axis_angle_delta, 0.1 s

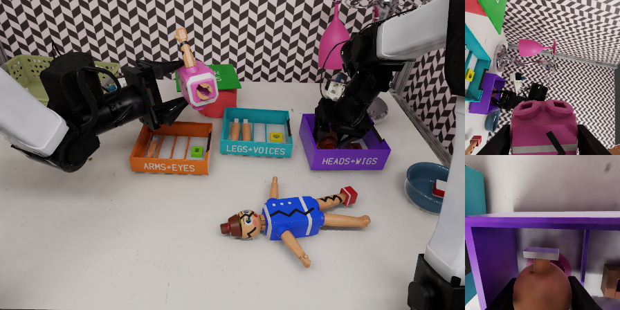R 410 -267 38, 19 20 -96, 0 -98 -20, 48. L 387 38 188, 60 -80 6, 13 18 98, 60. Camera -157 -24 480, 76 -5 -65, -4 -100 3

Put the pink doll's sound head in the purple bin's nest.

right position: -0.2 0.1 -0.2; rotation: 0.01 1.00 0.00 0.4; gripper: 6.3
left position: 0.0 0.0 0.0; rotation: 0.45 0.89 -0.01 0.2; gripper: 2.0
